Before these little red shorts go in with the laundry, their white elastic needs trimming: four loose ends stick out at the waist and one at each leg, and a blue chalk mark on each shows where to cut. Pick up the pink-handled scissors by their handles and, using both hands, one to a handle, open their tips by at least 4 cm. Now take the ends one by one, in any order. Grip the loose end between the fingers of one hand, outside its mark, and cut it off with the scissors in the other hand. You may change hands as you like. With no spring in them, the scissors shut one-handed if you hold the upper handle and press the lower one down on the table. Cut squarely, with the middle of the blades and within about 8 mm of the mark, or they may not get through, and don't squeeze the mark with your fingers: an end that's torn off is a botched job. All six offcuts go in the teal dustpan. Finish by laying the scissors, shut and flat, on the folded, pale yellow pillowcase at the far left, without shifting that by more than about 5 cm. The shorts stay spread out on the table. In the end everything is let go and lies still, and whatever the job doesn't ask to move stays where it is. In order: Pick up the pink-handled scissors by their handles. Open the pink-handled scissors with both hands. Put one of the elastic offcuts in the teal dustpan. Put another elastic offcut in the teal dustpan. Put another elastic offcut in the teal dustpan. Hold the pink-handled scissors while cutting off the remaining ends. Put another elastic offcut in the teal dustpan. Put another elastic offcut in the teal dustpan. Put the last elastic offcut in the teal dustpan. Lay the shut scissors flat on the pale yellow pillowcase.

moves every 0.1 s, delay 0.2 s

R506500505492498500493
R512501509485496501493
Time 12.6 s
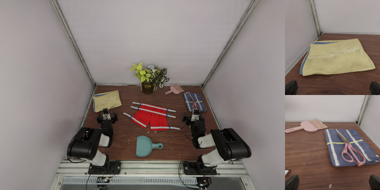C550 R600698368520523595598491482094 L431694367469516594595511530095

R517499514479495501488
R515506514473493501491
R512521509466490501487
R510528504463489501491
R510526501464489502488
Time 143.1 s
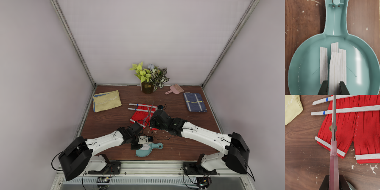C550 R516684343459575551588548500009 L501714311545589499500499400012

L500507502
L500505502
L500505502
L499505501
L499505500
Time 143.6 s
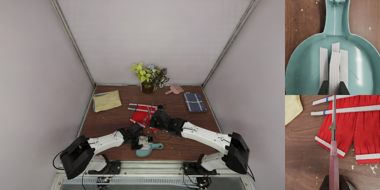C550 R516684343459575551588548500009 L502715311546589500500499400012

L499504500
L499502501
L500501502
hold
hold
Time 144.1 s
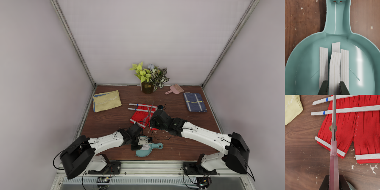C550 R516684343459575551588548500009 L502716312546589501501500400012

hold
hold
L499500499500500501513
L499500499500500501513
L499500499500500501508
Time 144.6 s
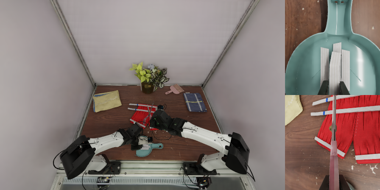C550 R517684343459575552588547500009 L502716312546589501501501400016

hold
hold
hold
L500483499
L500467500
L495459511500502498500
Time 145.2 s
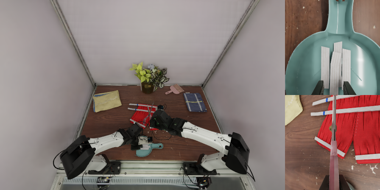C550 R517684343459575552588547500009 L501717311545589501502500400024

L490459521500503496500
L479477527498505497500
L474490526496508497500
L475497526495511496500
L486496515497511495500
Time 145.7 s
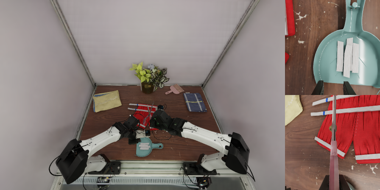C550 R517684343459575552588548500009 L495706321546589502504500400024

L489494517499512493507
L487492521499513492507
L482493530498512491500
L487493522499510492500
L489493519500511492500
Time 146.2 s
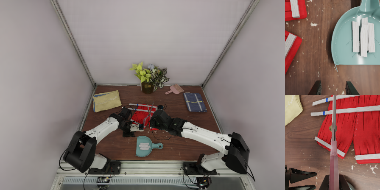C550 R517684343459575552588547500009 L485708333547588495498495400031

L488493520499511492500
L483494530498510491500
L487494522499508492500
L490494520499508491506
L492492522499508490506
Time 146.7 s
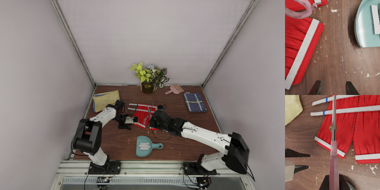C550 R517684343459575551588547500009 L477709345550586491491495401031

L490493532499507488500
L489494537500506487500
L493493535500506486500
L497492534500506485500
L501491535501505484500
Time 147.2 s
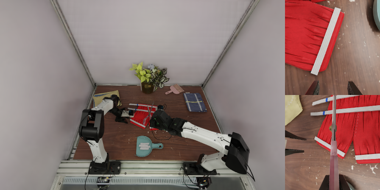C550 R517684343459575551588547500009 L472709359556582489484497401036

L503491536501503483500
L504491536501502482500
L505491523500502485500
L504491524499501485500
L505491525499501484500
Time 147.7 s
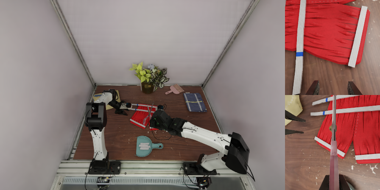C550 R517684343459575551588547500009 L471710376566575490481504402036

L504491531500501484500
L503493525499500485500
L503498514498500487500
L503502506497500489500
L503505502497500490500
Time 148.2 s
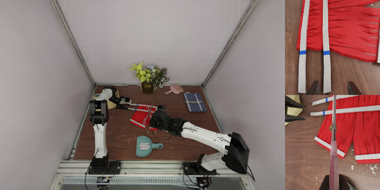C550 R517684343459575551588547500009 L471710388573568492480510402036

L502505503498500492500
L501503503498499492500
L500502505499499493500
L500502505499499493500
L500503505500499493500
